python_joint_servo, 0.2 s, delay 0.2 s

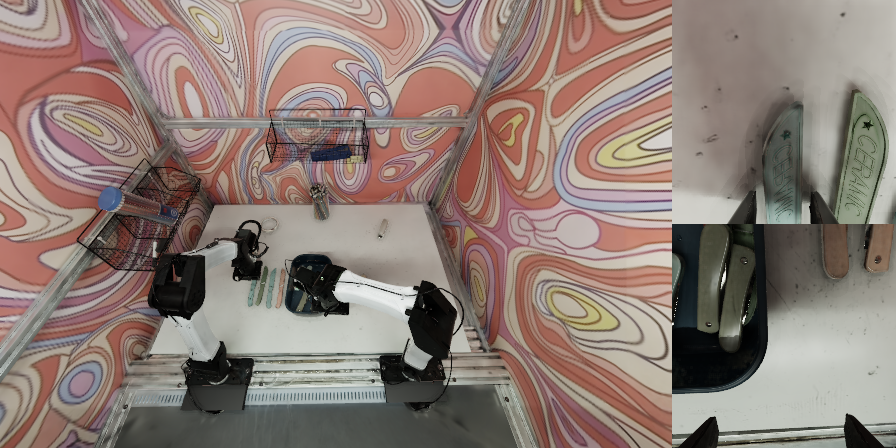R joints 61 95 73 -65 7 65, 164 -51 118, 14 -2 -99, -7 -100 1, 70. L joints -6 107 64 -44 0 -6, 328 266 14, 5 0 -100, -1 -100 0, 30. Camera -120 -68 896, 64 0 -77, -1 -100 -1
right.servo_j([1.072, 1.653, 1.267, -1.140, 0.131, 1.126])
right.gripper.move(0.070)
left.servo_j([-0.105, 1.873, 1.118, -0.764, 0.002, -0.101])
left.gripper.move(0.030)

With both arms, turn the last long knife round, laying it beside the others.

right.servo_j([1.044, 1.723, 1.292, -1.152, 0.102, 1.210])
right.gripper.move(0.071)
left.servo_j([-0.105, 1.803, 1.186, -0.899, 0.003, -0.101])
